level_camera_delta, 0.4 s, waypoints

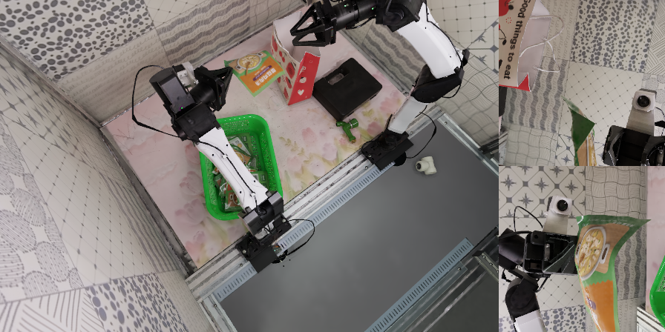R 123 554 518, -92 32 -24, 28 94 17, 41. L -51 604 447, 56 20 80, 1 -97 23, 1. Camera 1033, 1 95 31, 100 -1 0

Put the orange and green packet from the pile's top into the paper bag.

R499489497498498505499 L503485502505500502499
